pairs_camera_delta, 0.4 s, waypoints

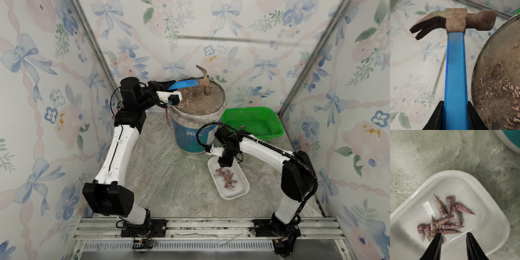R 149 174 863, -13 57 81, 35 -73 58, 30. L -89 -180 665, 70 -54 47, 17 77 62, 25. Camera 884, 1 -63 -78

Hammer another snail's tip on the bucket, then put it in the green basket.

R: position x=-14 y=+13 z=+2 rotation rx=-1.3 ry=+0.5 rz=+0.6 grip=-1 | L: position x=+0 y=+1 z=-1 rotation rx=+0.0 ry=+0.4 rz=-0.2 grip=-25
